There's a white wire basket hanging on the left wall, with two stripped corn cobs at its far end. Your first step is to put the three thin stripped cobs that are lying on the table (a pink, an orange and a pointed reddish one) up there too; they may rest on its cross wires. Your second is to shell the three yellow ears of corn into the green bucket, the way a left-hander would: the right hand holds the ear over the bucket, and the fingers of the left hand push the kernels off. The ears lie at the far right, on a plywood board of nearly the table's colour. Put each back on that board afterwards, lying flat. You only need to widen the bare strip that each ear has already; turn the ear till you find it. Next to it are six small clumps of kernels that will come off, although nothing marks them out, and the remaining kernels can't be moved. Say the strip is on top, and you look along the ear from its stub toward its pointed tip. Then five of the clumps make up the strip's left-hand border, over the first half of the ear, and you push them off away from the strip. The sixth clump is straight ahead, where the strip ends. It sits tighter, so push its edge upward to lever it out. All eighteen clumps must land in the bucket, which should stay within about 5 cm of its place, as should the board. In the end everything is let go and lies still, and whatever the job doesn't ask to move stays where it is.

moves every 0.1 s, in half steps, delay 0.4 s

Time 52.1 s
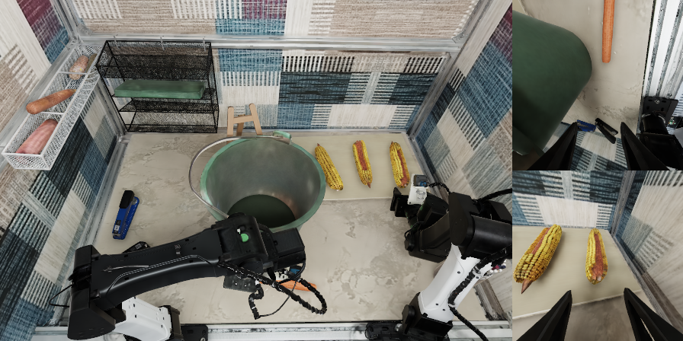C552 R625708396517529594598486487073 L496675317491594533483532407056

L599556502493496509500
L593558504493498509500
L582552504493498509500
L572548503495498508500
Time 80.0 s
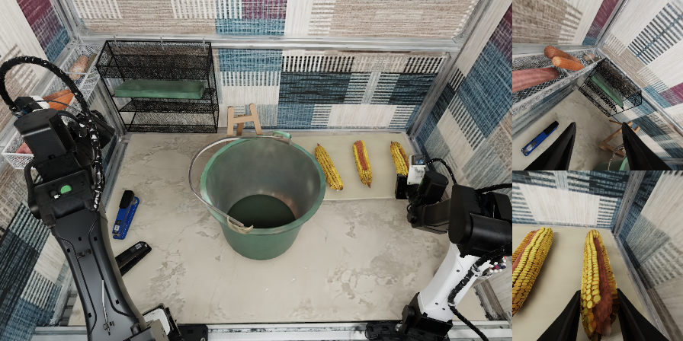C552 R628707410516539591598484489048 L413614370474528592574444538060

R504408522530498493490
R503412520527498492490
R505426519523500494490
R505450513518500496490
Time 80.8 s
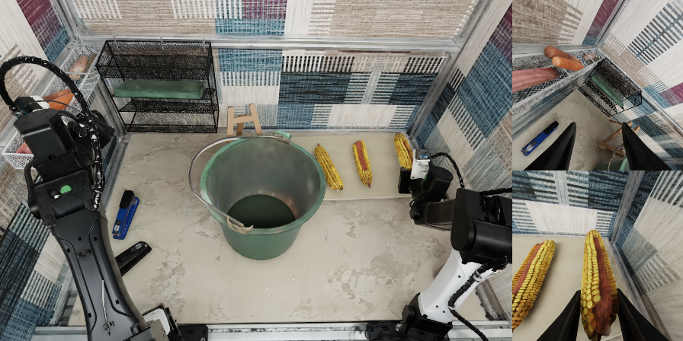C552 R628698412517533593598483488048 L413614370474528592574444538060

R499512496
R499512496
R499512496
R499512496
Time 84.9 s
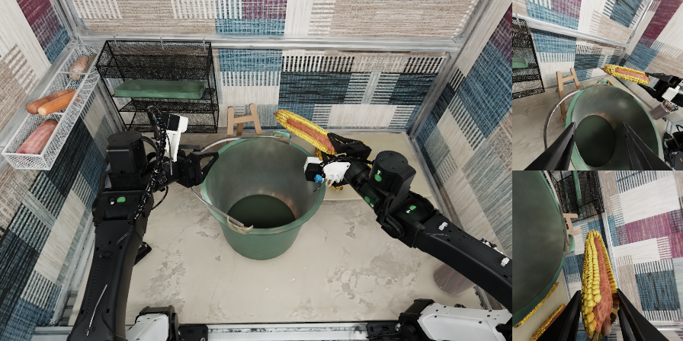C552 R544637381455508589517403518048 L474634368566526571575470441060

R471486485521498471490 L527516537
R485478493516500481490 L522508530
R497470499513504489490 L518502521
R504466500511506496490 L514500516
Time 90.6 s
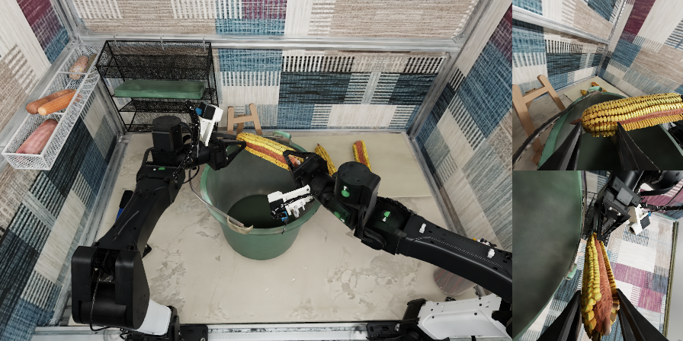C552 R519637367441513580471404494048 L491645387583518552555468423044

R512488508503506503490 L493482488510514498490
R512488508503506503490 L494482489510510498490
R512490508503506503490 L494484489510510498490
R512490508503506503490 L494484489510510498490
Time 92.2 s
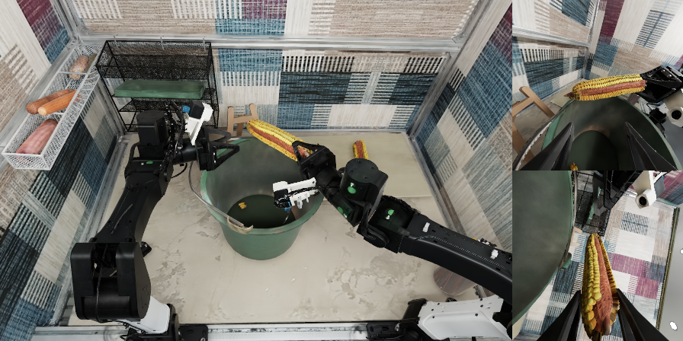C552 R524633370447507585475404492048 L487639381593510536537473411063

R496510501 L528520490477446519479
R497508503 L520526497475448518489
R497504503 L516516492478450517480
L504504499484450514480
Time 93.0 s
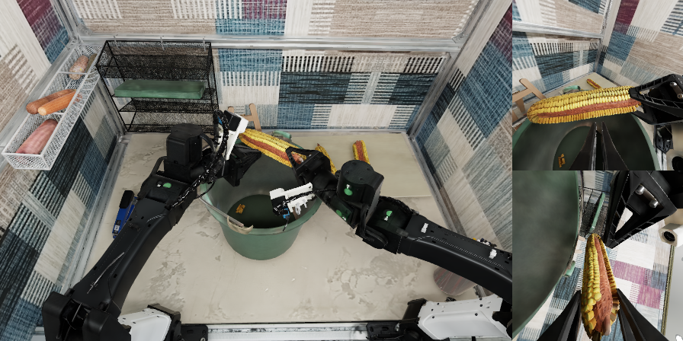C552 R521636368442511581472404494048 L503637370578527556561478424003

R503494501 L477494508464456471500
R503494501 L476492511435446439500
R501494502 L477490508412438411500
R500494500 L479488508402434398500
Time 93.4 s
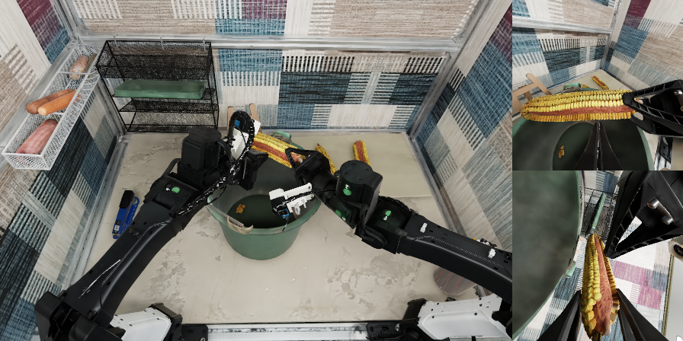C552 R521636368442512581472404494048 L507637368571533562570481431000

R500494500 L481492507396432391500
R500496500 L481492507393430388500
L481492507391430385500
L481492507391430385500
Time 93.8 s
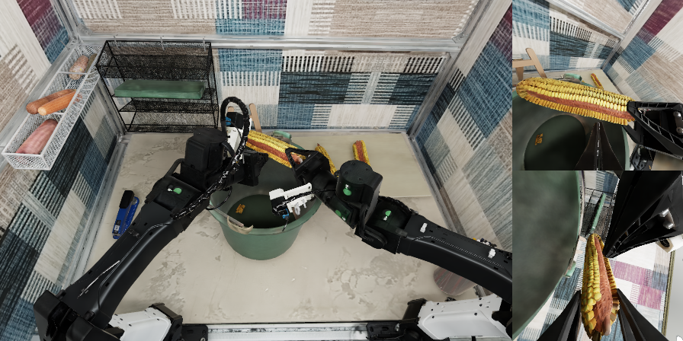C552 R521636368442512581472404494048 L507637368568535564572454448000

L485494512424444411500
L490496514458458439500
L488496515482468464500
L492500518492476477500
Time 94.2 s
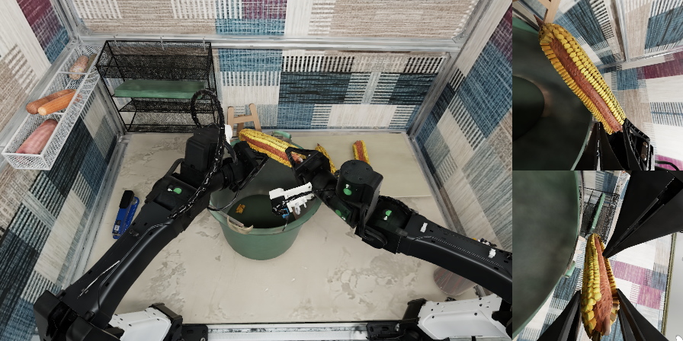C552 R521636368442511581472404494048 L507637368568535564539408509000

L493498522495480487500
L497502520498482490500
L496506518498482494500
L494510517496482495500
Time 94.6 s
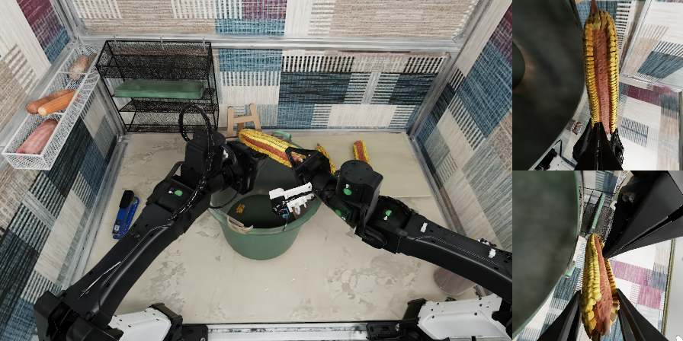C552 R521636368442511581472404494048 L507637369568532566510407535000

L493514515494484496500
L493514515495484498500
L492514514495484498500
L492514514495484498500
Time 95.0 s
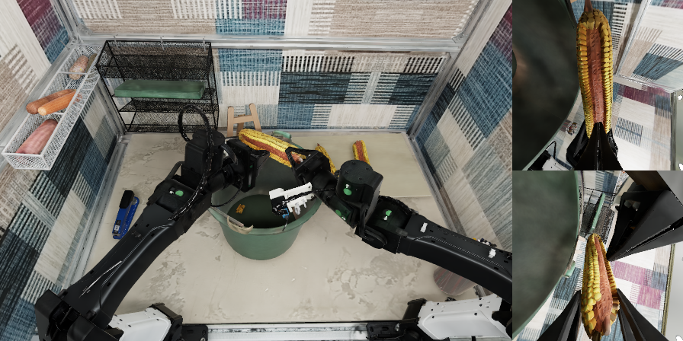C552 R521636368442511581472404494048 L508635369568529567506406535000

L490514512495486498500
L490510512497488499500
L493506509498492501500
L496500506
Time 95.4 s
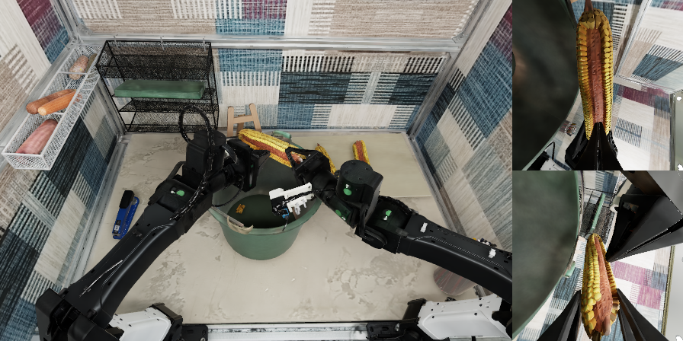C552 R521636368442511581472404494048 L508636370568529568505407535000

hold
hold
L501496497
L501496497
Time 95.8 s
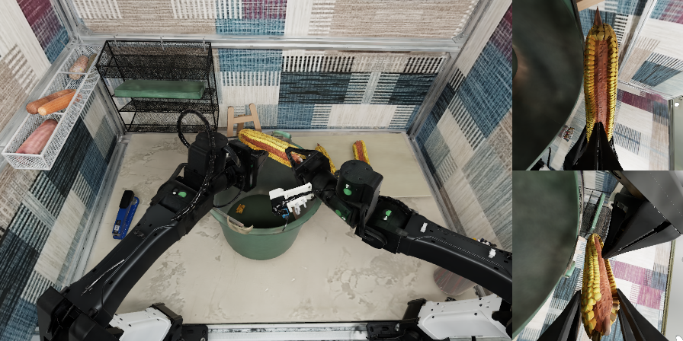C552 R521636368442511581472404493048 L507637371564530571502407537000

L501498497
L501498497
L501498497
L501498497
L501498497
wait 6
L508490510508506497500
L516482520512512493500
L522486524512512493500
L522488526512508493500
L517488522511504494514
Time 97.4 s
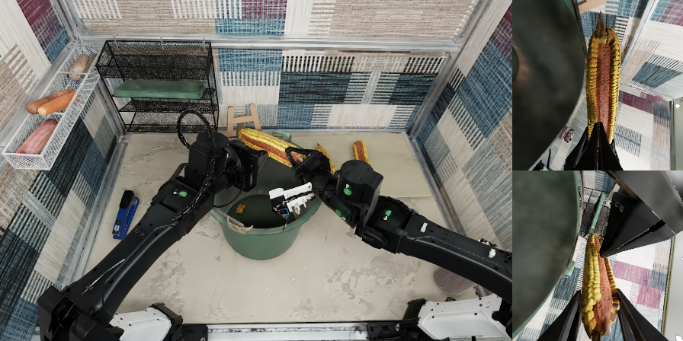C552 R521635368442511581472404493048 L507638372563531571503407537000

L514488520509502495506
R497500497 L511488517509500495506
R494498496 L509494514505500496500
R492498495500492500490 L507494512505500496508
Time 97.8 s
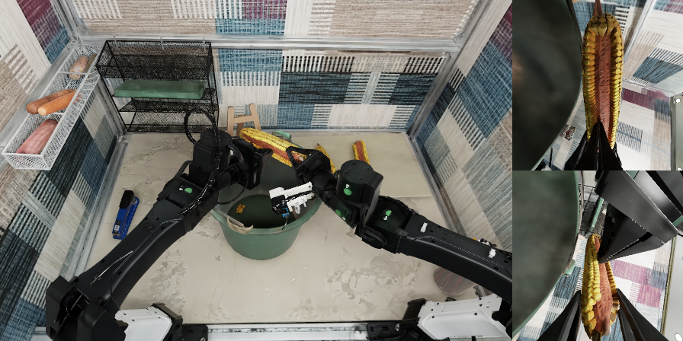C552 R521635368443511582472404494048 L510638373567529569504407535000

R492500495500492500490 L504496511503500497506
R491500493500492500490 L502498512
R491500493500492500490 L503498509
R491500493500494500490 L503498508
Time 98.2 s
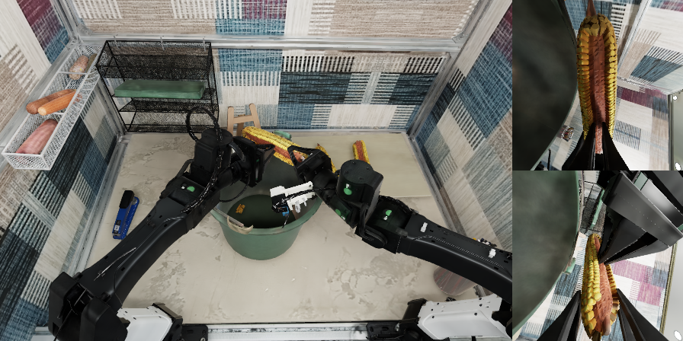C552 R522635369445511583472404494048 L511637375568526569503406533009

R490500491500492500490 L502498506
R488500490500492500490 L501498504497500503512
R488500490500492500490 L501498504490500508512
R488500490500492500490 L499498503480502516512
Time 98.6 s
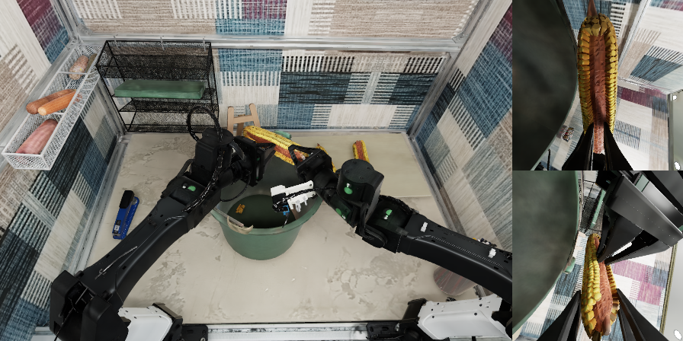C552 R522635370446511583472404494048 L511637375568525569502405533012

R484502487500492500490 L497500499473504520509
R481506484497490499490 L494502496470506524500
R480512480497488497490 L492508495467506527500
R480518480495488493490 L491514493466508530500
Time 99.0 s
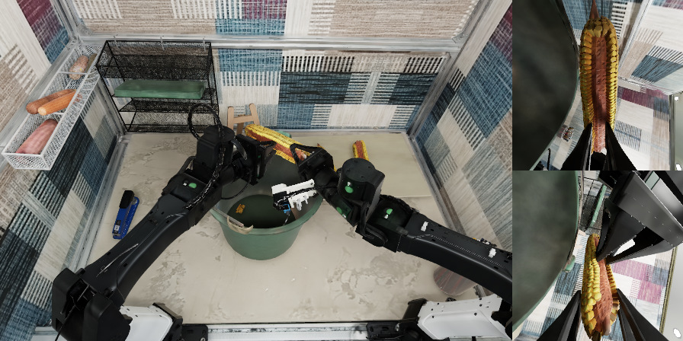C552 R523635370447511584472404494048 L512637376568527568503406534017

R480520480495488493490 L491518493468508529500
R479522478495488491490 L488516490473506525506
R480522480495488491490 L484516487478506521506
R480522480495488491490 L477512479491502510505
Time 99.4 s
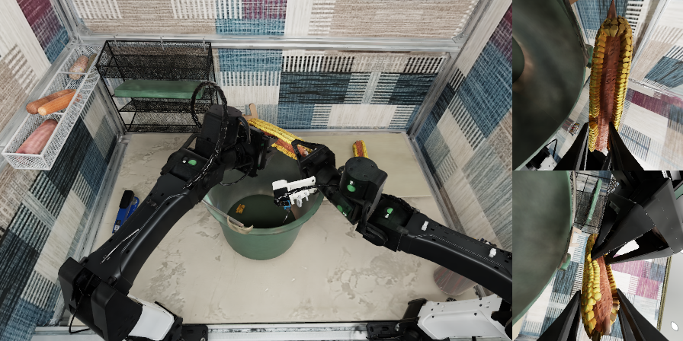C552 R524633371448507585475403493048 L512635376566545560516414548025

R480522480495488491490 L470508471502500499500
R483522483495490493490 L463500469516494486495
R490514489498494494490 L462486473528492477494
R503506501 L475476486526494478500
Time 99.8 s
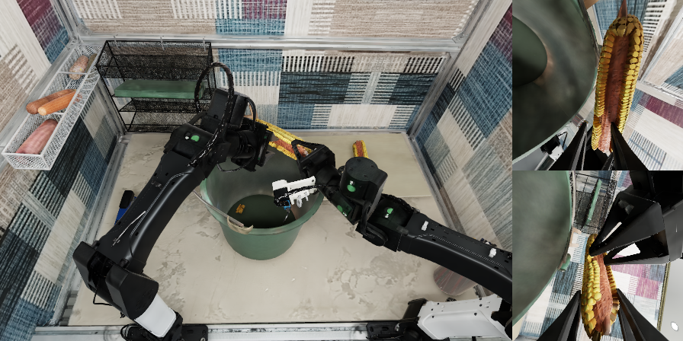C552 R524633371447507584475403492048 L511636375562560551527423558031

R516502513502510499490 L482472503531492474484
R524504519502514499490 L483472513536490470484
R524504519500516500490 L484480514532490471481
R522502520500514500490 L488484513524492478489
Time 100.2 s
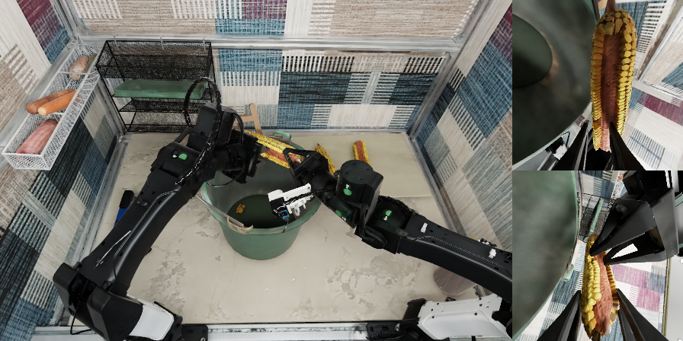C552 R519635366438511578473404492048 L506638370563555555523419554027

R521502518500514500490 L494482513517494483500
R518502515500512500490 L499486509511496490500
R512502510500508500490 L498492505506496493500
R509502507 L500500504
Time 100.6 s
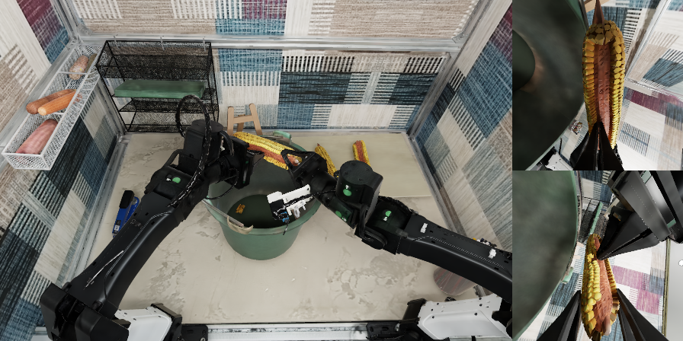C552 R518635366437511577473404492048 L505638371566540563512411544001

R506502504 L499508503
L497514499
L496518495494498500500
L495518493494498500500
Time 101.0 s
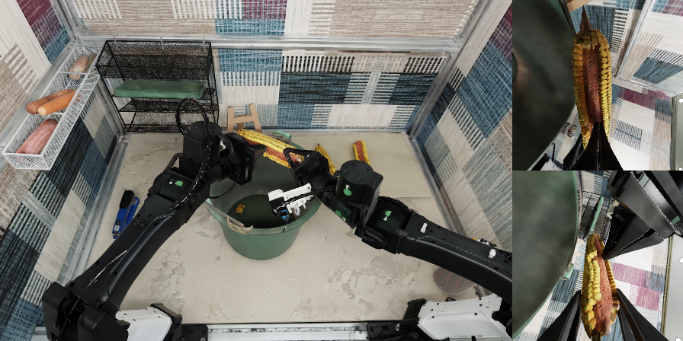C552 R520635367441511580473404492048 L506635374568530567506407536000

L495518493494498500500
L495520493492498501500
L495516493494498502500
L495510493
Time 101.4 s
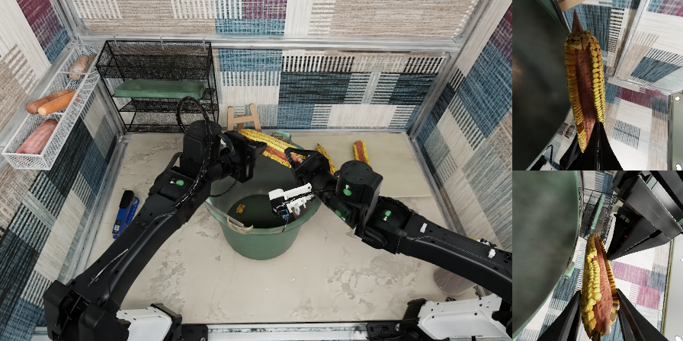C552 R520636368442511581472404493048 L506634375568528568505406535000

L495506493
L493504494
L496498495
L499498496
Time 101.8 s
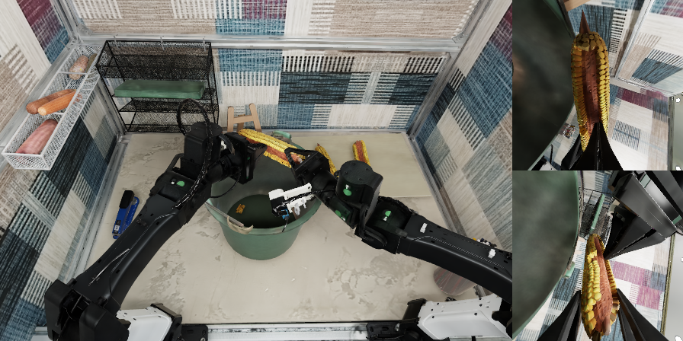C552 R520636368442511581472404493048 L506636375568529567504407536000

L499500498
hold
hold
hold
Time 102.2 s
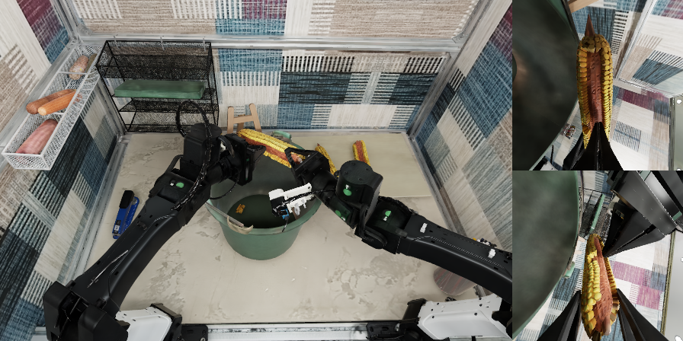C552 R520636368442511581472404493048 L505636374567530568505407537000

hold
hold
L502500506
L504502511
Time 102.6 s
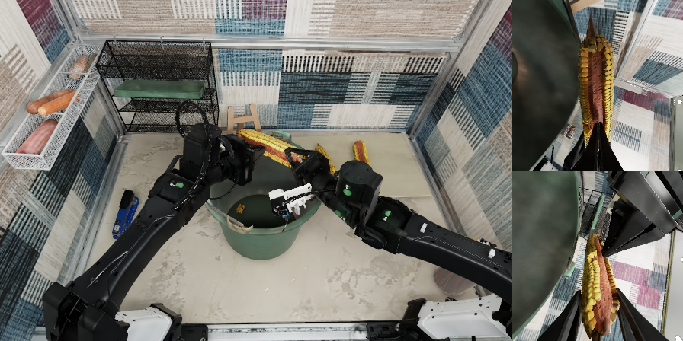C552 R520636368442511581472404493048 L505637374567531568505407537000

L510506515
L516508520
L520510525504500499514
L518506525504500499506
L514498520506500498505
L511500517
R497498497 L510498515504500499509
L507498514504500499507
L507498514
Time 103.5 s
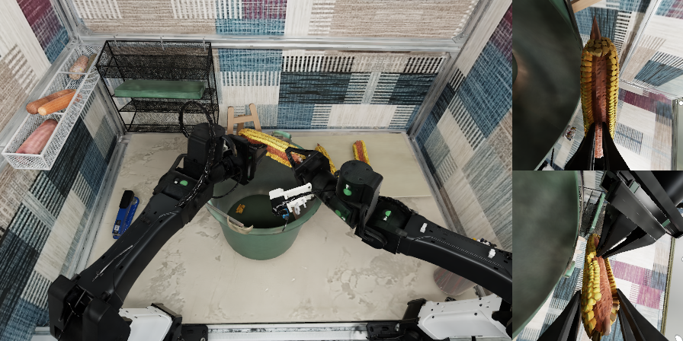C552 R521636368442511581472404493048 L506638376567531567505408538009

L507498512
R497498497 L507498512
R494498496 L503498509
R493498494 L502498506499500503513
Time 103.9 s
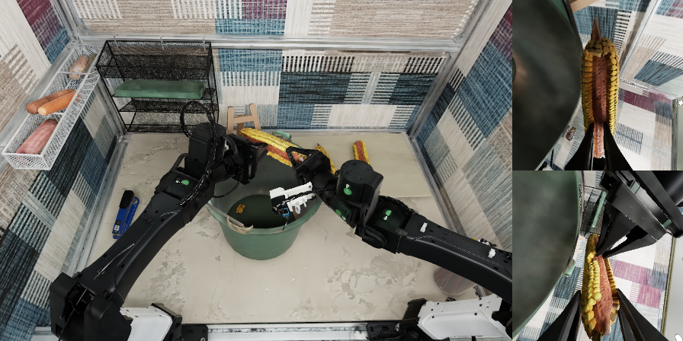C552 R521636369443511582472404493048 L507639377567531567505407538012

R491496493 L499498503495500504513
R488496492501494502490 L498496501485502512511
R485498488501490502490 L497494499479504518500
R485498488500490500490 L496492495476506522500
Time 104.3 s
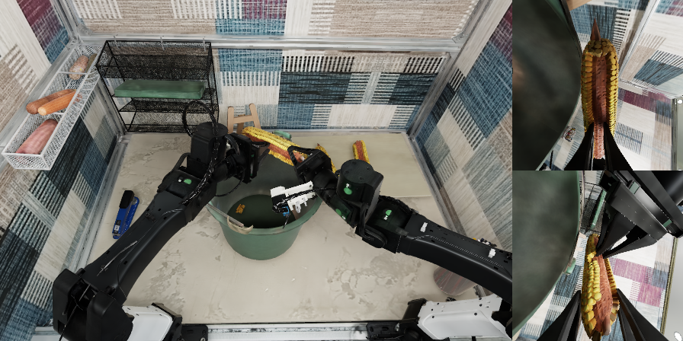C552 R522636369445511583472404494048 L508639378567530567505407537013

R484504487499490498490 L495500491473508525500
R482510485497488497490 L492508490471508526500
R482512485496488495490 L491510488469510526500
R482514485496488495490 L488510485474508522506
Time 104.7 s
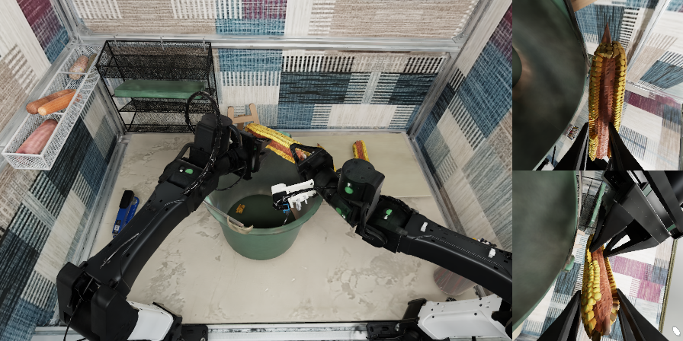C552 R523635370447510584473404494048 L509639378567537564509410543025

R482512485496488495490 L486508484477508519506
R482512485496488495490 L477502479492504507505
R484512487498490494490 L473494474503500497500
R488510490499492496490 L475484467520496484495
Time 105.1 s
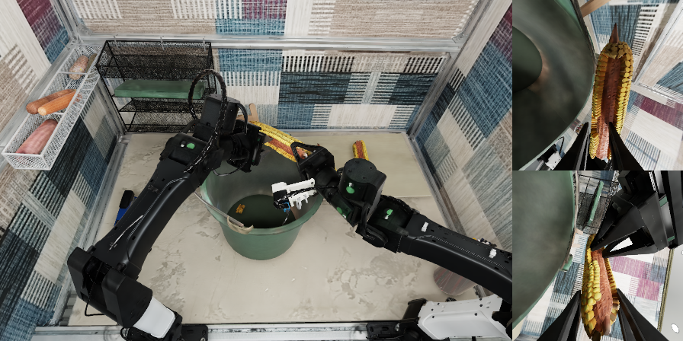C552 R524634370447508584474404493048 L509638378562556555523420555026

R494504496 L478466463533492473494
R505496507 L498452467543492465481
R516494515503512501490 L516448473543494465484
R526494524503518501490 L521450482536494470491
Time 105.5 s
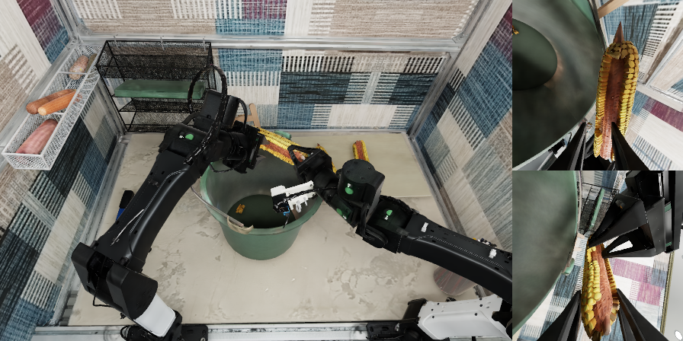C552 R521635368443511581473404494048 L506640375560563550528425560031

R529494527503520501490 L524462489525494476489
R527494526503520501490 L516470496519494482490
R523494521503518501490 L513476495516494486500
R520494518503514501490 L506482493513496489500
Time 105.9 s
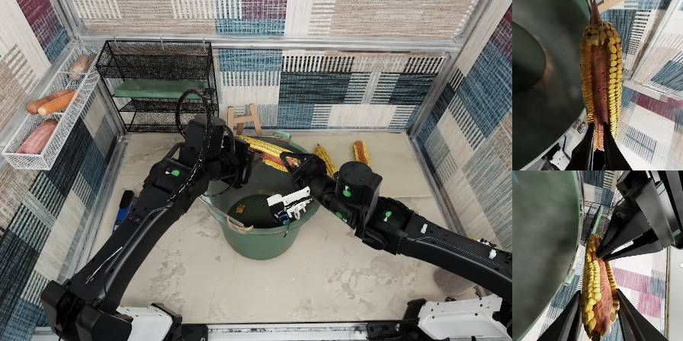C552 R517636365436512576473404492048 L504639370564548560518415550011

R514496514503510501490 L502486495507496491500
R508496510501506502490 L502490499504496494500
R503498503 L504494500502498495500
hold
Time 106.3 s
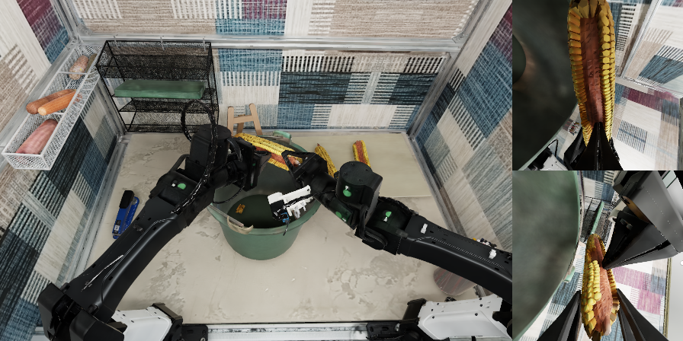C552 R519636366439512578472404493048 L509636369567536566509409540000

L499504498
L498506494
L498506494
L498508494
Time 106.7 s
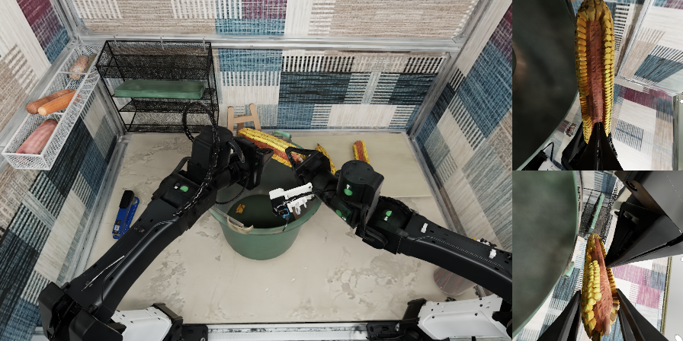C552 R521635368442510581473404493048 L510634370567532567506407537000

L498508494
L498508494
L498506494
L498500494
L498498494
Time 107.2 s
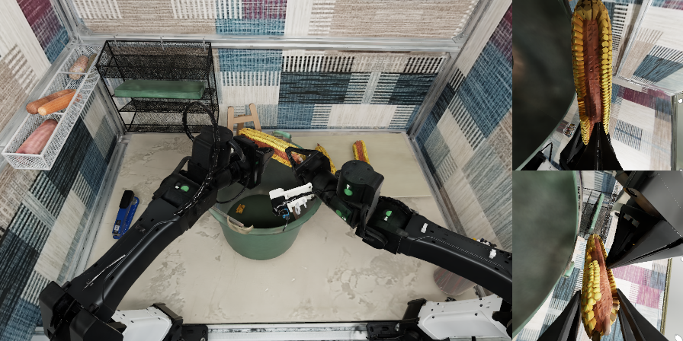C552 R521635368442510581473404493048 L510634371567531568505407537000

L498496494
L498496494
L499496496
hold
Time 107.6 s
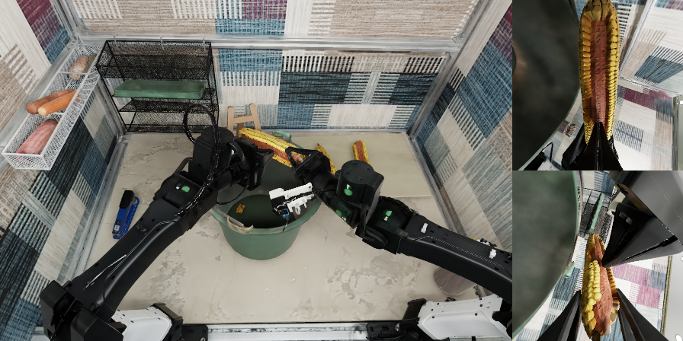C552 R521635368442510581473404493048 L510636370567532567505408538000

hold
hold
L506506504
L512508508
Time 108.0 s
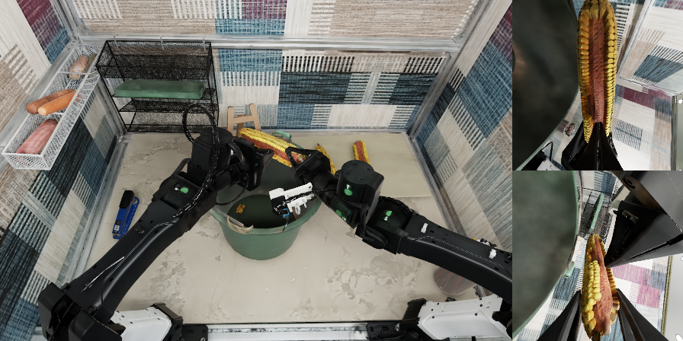C552 R521635368442510581473404493048 L510635370567531568505407538000

L518512515501498502500
L520514520
L520514525502498499514
L516510526502498499506
L512506521502498499505
R497500497 L511508517
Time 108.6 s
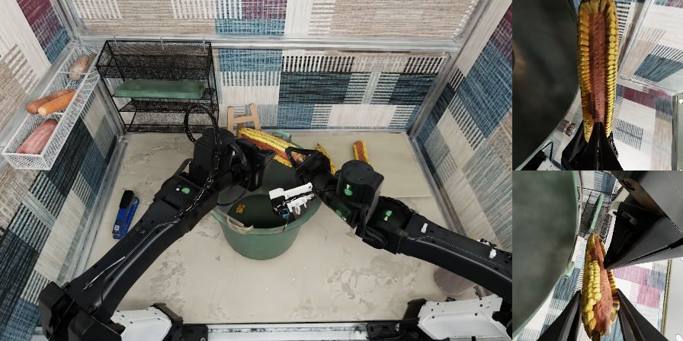C552 R521635368442510581473404493048 L511635369567531567505407537000

R495500498 L507506514502500499509
R494500496 L507504514502500499507
R494500496 L507506512
R494500496 L509508512
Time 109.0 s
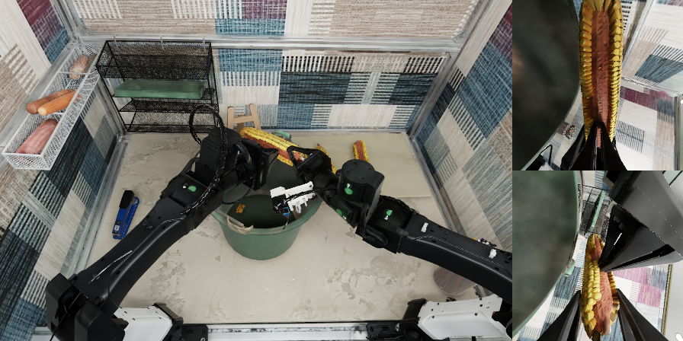C552 R521635369443511582473404494048 L513636371566531568506407537005

R494500496 L506508511
R493500494 L505508509
R491500493 L502506506497500503512
R489500493500494500490 L501506502493502505512
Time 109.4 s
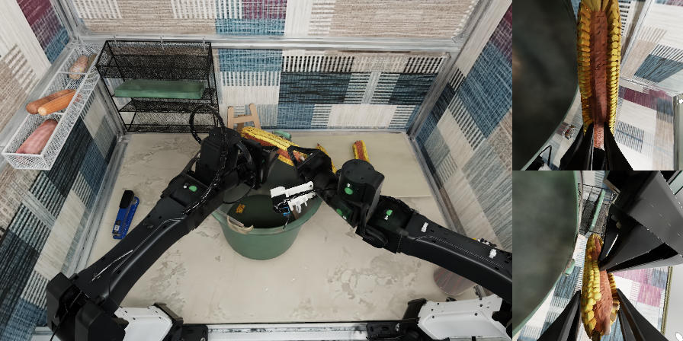C552 R522635369444511582473404494048 L513636372566530568505407537012

R488498492500492500490 L500504500485504512512
R485494488503492501490 L499500498477506519509
R482494487503490501490 L497494497474508522500
R482494485503490501490 L493490492475508524500
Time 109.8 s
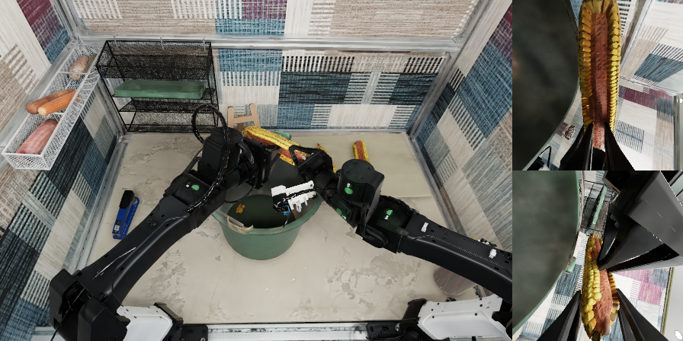C552 R523636370446511583472404495048 L514636373567530568505407536014

R479498484500488500490 L490496491473508525500
R479502484499488498490 L490500491473508525500
R479502484499488498490 L487500488476508522505
R479502484499486498490 L484498487479508518505
